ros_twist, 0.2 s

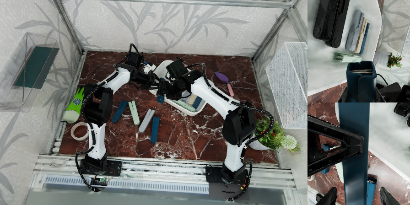R 344 20 145, 14 48 -87, 0 -88 -48, 55. L 408 37 136, 1 -87 -50, 1 -50 87, 29. Camera -134 45 950, 47 2 -88, 6 -100 1

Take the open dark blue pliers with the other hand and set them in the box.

right_twist: {linear: {x: -0.006, y: -0.002, z: -0.001}, angular: {x: -0.01, y: 0.06, z: 0.00}}
right_gripper: {position: 0.035}
left_twist: {linear: {x: 0.000, y: 0.000, z: 0.000}, angular: {x: 0.00, y: 0.00, z: 0.00}}
left_gripper: {position: 0.018}
